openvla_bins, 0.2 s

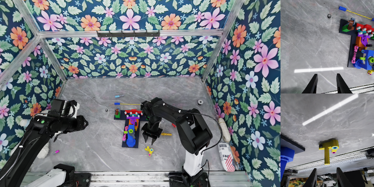R 52 268 815, -15 90 40, 89 30 -34, 33. L -293 159 758, 24 21 95, 95 -23 -20, 33. Camera 883, -1 -62 -78

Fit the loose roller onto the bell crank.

128 128 128 128 128 128 89 119 129 133 130 132 130 91
